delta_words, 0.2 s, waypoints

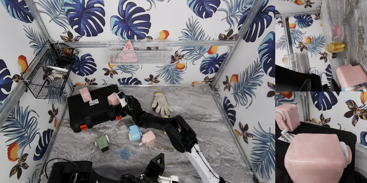R -132 755 597, -69 21 69, 70 -1 71, 92. L 109 722 237, 52 19 83, -19 98 -10, 28. Camera 872, 0 74 67, 100 0 0

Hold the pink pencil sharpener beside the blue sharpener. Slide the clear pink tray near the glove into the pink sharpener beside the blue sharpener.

R right 20 up 50 near 10 tipaway 4 tipleft 5 open 1 L left 4 away 8 tipnear 5 ccw 2 tipright 2 open 1
